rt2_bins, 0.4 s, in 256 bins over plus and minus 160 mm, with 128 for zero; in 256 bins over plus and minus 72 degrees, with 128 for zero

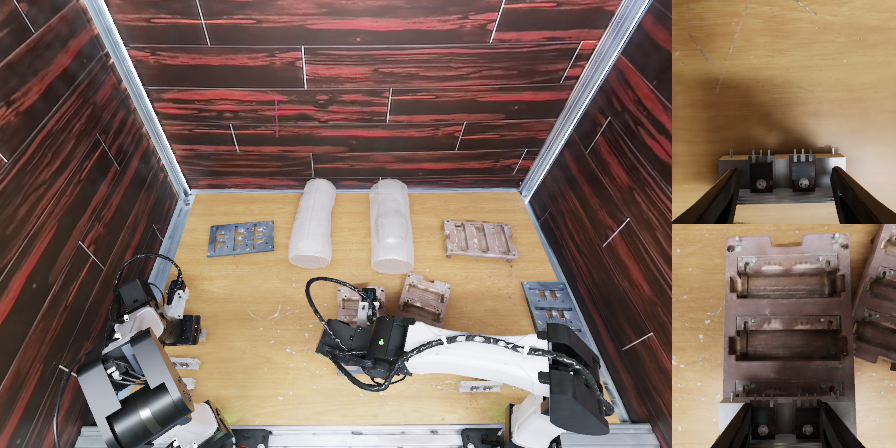R 180 0 125, 49 3 -87, -1 -100 -4, 44. L 243 437 29, 33 0 -94, 3 -100 1, 62. Camera -111 57 890, 63 0 -78, 0 -100 -1

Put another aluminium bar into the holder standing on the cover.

0 128 128 124 128 128 128 255 128 128 128 128 128 128 76
